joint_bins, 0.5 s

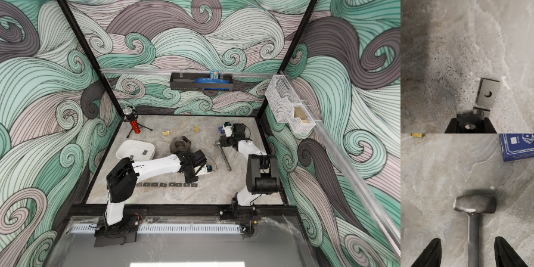R joints -7 89 52 -13 -16 -7, 400 -303 122, 65 20 -73, 16 -98 -13, 45. L joints -64 117 89 -50 1 22, 189 -85 73, 7 -19 -98, -100 -7 -6, 20. Camera -146 -61 882, 62 -10 -77, -12 -99 3

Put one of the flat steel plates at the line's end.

128 128 128 128 128 128 123 115 168 167 114 128 138 25
